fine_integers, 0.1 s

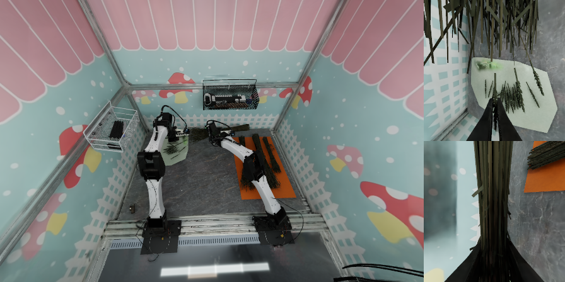R 575 -49 164, 83 -29 -48, -53 -12 -84, 36. L 540 262 146, 42 -17 -89, -91 -14 -40, 6. Camera -126 55 884, 65 -4 -76, -5 -100 2
57523,-4906,16384,-16304,17089,-12477,3649,53955,26189,14640,-21613,19497,-6615,617

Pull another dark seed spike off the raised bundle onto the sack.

57575,-4660,16567,-15968,17166,-12435,0,52929,30862,14569,-21764,19107,-6365,0
